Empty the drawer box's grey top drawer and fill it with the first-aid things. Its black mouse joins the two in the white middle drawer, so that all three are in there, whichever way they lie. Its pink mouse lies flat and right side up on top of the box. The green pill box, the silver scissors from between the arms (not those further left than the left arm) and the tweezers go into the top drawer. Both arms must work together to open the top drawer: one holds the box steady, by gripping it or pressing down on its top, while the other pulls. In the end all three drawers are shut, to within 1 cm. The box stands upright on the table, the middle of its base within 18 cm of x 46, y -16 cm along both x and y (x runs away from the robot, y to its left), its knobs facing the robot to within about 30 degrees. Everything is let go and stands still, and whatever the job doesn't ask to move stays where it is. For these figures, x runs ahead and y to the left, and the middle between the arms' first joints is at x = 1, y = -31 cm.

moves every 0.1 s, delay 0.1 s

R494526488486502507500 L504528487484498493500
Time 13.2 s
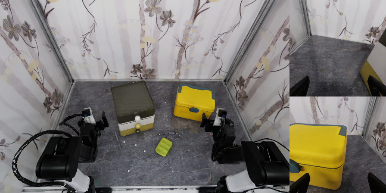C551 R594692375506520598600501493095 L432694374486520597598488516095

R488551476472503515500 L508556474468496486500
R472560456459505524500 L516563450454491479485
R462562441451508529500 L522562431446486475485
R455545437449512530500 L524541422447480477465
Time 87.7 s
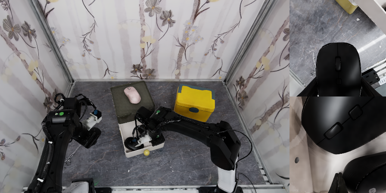C551 R511701339497600509459491591000 L439678329510598517585500448060

R492488543527485492500
R491488542526486492500
R492490534522488493500
R492490528518490495500
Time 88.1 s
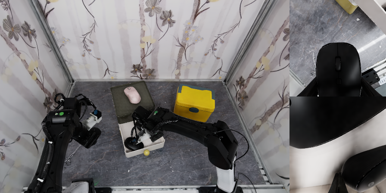C551 R510701349502596529446476581000 L439678329510598517585500448060

R494491520514493497500
R494493516511495498500
R496495511508497498500
R497497508506498498500
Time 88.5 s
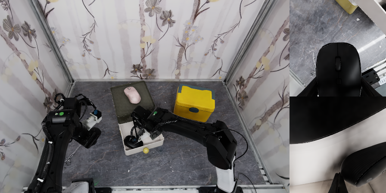C551 R509700354503592538440471574000 L439678329510598517585500448060

R497498506505499499500
R497498505504499499500
R503493498502499496500
R509487492500499494500
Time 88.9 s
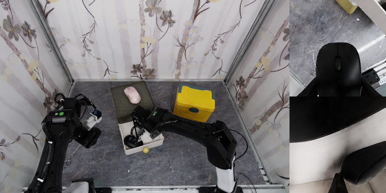C551 R509699354503592540439470574000 L439678329510598517585500448060

R502468495503498497500
R494448500505498501500
R480427500518492515500
R473417496529487525500
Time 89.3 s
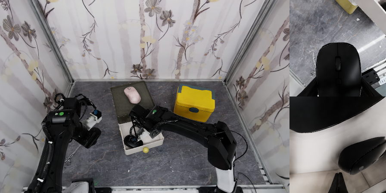C551 R507693354503591542438468572000 L439678329510598517585500448060

R482420471538483534500
R483420457543481541500
R489434446544483547500
R490443445544486552500
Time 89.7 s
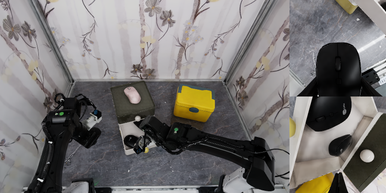C551 R507678340470572563439435545000 L439678329510598517585500448060

R497459448539489555500
R503467451535490558500
R510480463530490553500
R517493469527489548500
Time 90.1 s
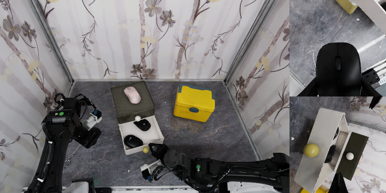C551 R507680322439536570460409513000 L439678329510598517585500448060

R523525485519492527500
R529557497513495507500
R526543500509496504500
R516511501507497507500
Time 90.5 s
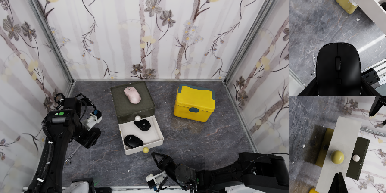C551 R513699318433526569464407500000 L439678329510598517585500448060

R497468502506498518500
R487454502506498522500
R492467501504499515500
R494475501503500511500
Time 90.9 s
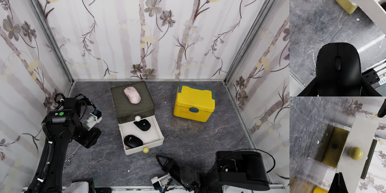C551 R516702319431521569467406496000 L439678329510598517585500448060

R496481501502500508500
R497484501501500507500
R497488501501500505500
R498493501501500503500
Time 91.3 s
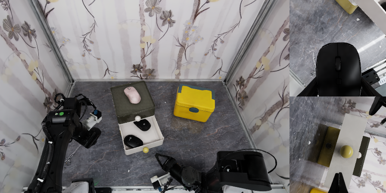C551 R516697319429516569473404494000 L439678329510598517585500448060

R499498501
hold
hold
R499503500
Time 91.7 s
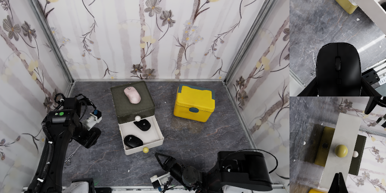C551 R515696319429513569476403493000 L439678329510598517585500448060

R499503500
R500503500
R500502500
R501502500
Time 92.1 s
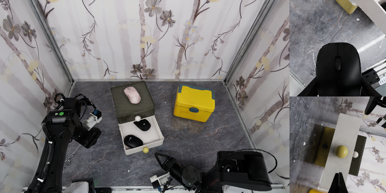C551 R515696319429513569476403493000 L439678329510598517585500448060

R501502500
R501502500
R501502500 L508500503500506501490
R501502500 L516501505500511502490
L537500508499527504490
L553500511499539506490
L568498513499549507490
L573496512500553507490
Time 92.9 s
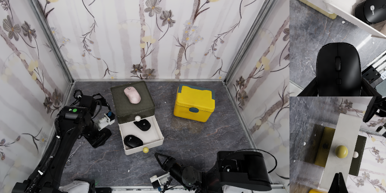C551 R515696319429513569475403493000 L452679330512599511566500425060

L574496511500556507490
L574497510500557507490
L571500511500556507490
L568502512499554507490
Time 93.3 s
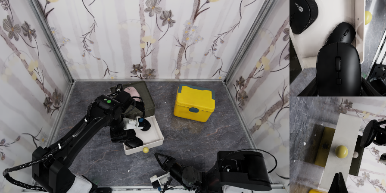C551 R515696319429513569475403493000 L479678334511599503512502401060

L555504515499546506490
L545506517499539505490
L533509519501530504490
L528512521502524503490
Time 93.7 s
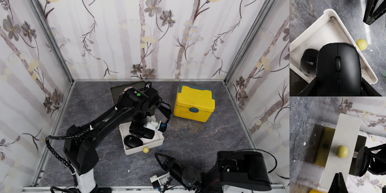C551 R515696319429513569475403493000 L499679341508600500467503406060

L520521516502514501490
L515528511502507500490
L511531502501503500490
L511532497
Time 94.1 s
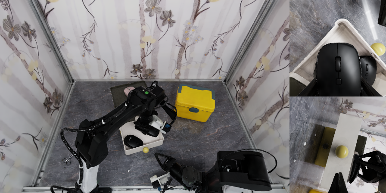C551 R515696319429514569475403493000 L505685346508600501455504411060

L510529496500502501490
L507528497
L502526497499500502490
L497526495498500504490
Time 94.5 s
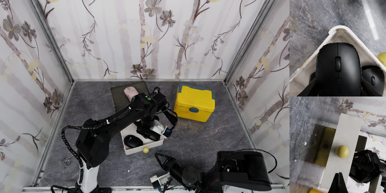C551 R515696319429514569475403493000 L506693345508600500453503412060

L498517496498500503490
L499512497499500503490
L500508498
L500508497
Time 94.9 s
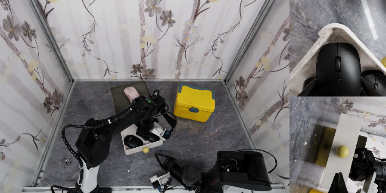C551 R515696319429514569475403493000 L506696344507600499453502412060

L500508497499500503490
L499508496498500503490
L499508497498499502490
L499506498
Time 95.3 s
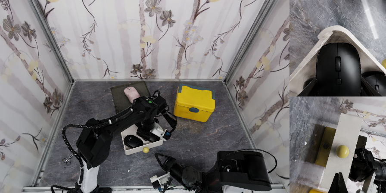C551 R515696319429514569475403493000 L506697344506600499452502412060

L499503498
hold
hold
hold
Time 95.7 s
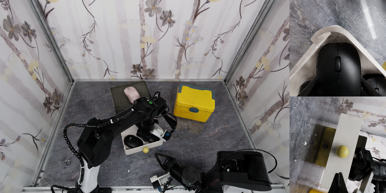C551 R515696319429514569475403493000 L506698344505600498453500412060

L500500500500500500514
L500500500500501500507
hold
hold
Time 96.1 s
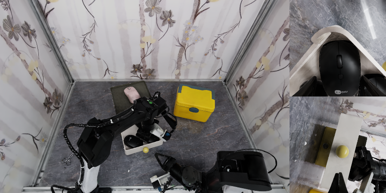C551 R515696319429514569475403493000 L506698343505600498453500412068

hold
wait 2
L494491494498500503500
L488482488495500506500
L489464489495497505500
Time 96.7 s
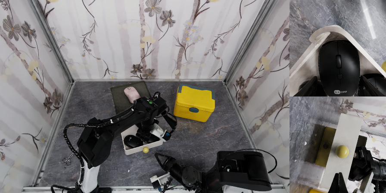C551 R515696319429514569475403493000 L505698343504600497453499412067

L493449493497494503500
L482444492500477499500
L467446488500461496500
L446454482500450493500
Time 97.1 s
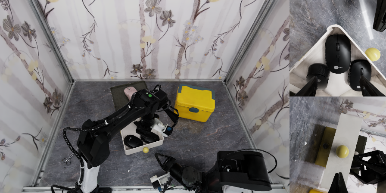C551 R515696319429514569475403493000 L504685342504600498461500408067

L434454483503445490500
L426470484504444488500
L427486486504446487500
L427506489503449488500
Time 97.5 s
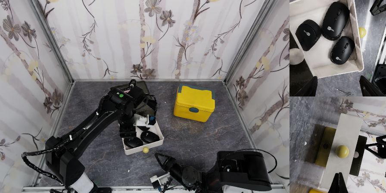C551 R515696319429514569475403493000 L482673336510599505512504401067

L429515493504451489500
L435514494504455490500
L440508494504460491500
L452500496505467491500
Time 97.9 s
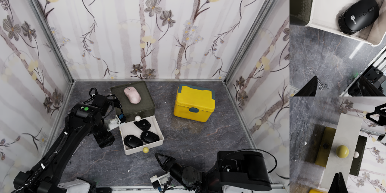C551 R515696319429514569475403493000 L456679330511599511560502420067

L460496496505473493500
L472494498505479494500
L477493500505483495500
L488494500504490496500
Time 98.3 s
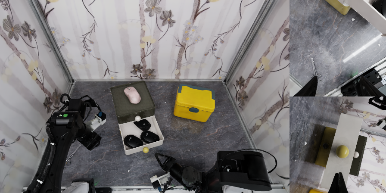C551 R515696319429514569475403493000 L441679328511598518582501442067

L496495500503495497500
L502496500503498497500
L502496500503499498500
L502496500503499498500
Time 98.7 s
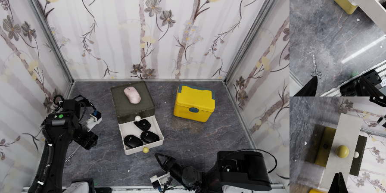C551 R515696319429514569475403493000 L439679328511598519585501447067

L501496500503498498500
L501497501502499498500
L500498501
hold
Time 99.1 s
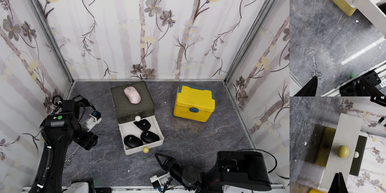C551 R515696319429514569475403493000 L439678328512597521585501448067

hold
hold
hold
R495500505500498500500
R490500509500496500500
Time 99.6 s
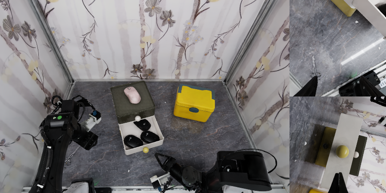C551 R515696319429514569475403493000 L439678328513597521585500448067

R487499517500496500500
R484496521500496502500
R482495521500496502500
R483498519500495500500
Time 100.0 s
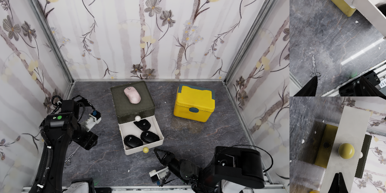C551 R514697326429515569474404494000 L439678328513597521585500448067

R480499526500494499500
R478500535500494499500
R477501545500496499500
R477501547499496499500
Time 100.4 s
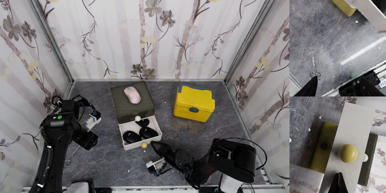C551 R509698337428516568474404495000 L439678328513597521585500448067

R478500547500497499500
R480499548500498499500
R483498540500499500500
R487496533501499501500
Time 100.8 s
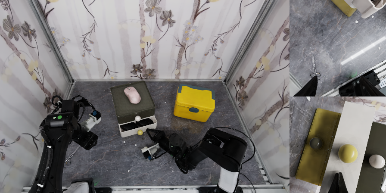C551 R504698353429516569474404495000 L439678328513597521585500448067

R490496522
R492495518501500501500
R494494513
R495493510
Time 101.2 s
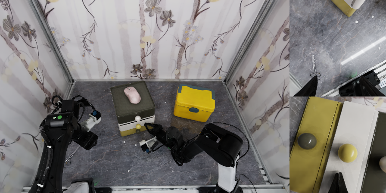C551 R502698361429515569474403495000 L439678328513597521585500448067

R496494507
R496494506
R498492499503501502500
R500490493503502503500
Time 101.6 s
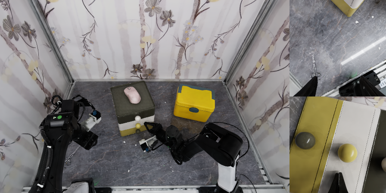C551 R502697361429516569474404496000 L439678328513597521585500448067

R508490481503502502516
R516489469502501502516
R522481463502500502540
R525470465503500504532
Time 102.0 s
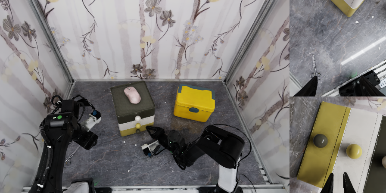C551 R506701355430520569471404498023 L439678328513597521585500448067

R519467474504500505530
R514473480504500505515
R506486489502500503507
R502494494
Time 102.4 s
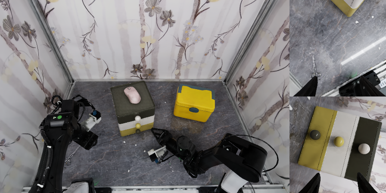C551 R513692346429515568474403494060 L439678328513597521585500448067

R500495498
R499494498
R499494498
R499493498
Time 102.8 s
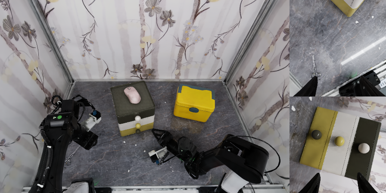C551 R513693346429515568474404494060 L439678328513597521585500448067

R499494499
R500495499
hold
hold
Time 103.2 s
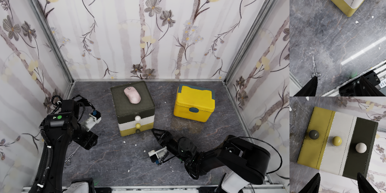C551 R513691345429513569475403493060 L439678328513597521585500448067

hold
hold
hold
hold
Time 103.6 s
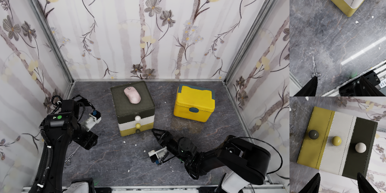C551 R513691345429513569475403493060 L439678328513597521585500448067

hold
hold
hold
hold
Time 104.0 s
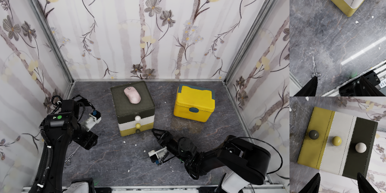C551 R513691345429513569476403494060 L439678328513597521585500448067

hold
hold
hold
hold
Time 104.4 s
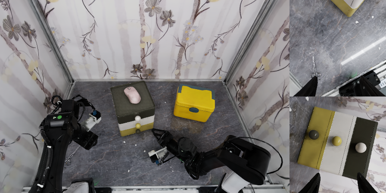C551 R513691345429513569476403494060 L439678328513597521585500448067

done
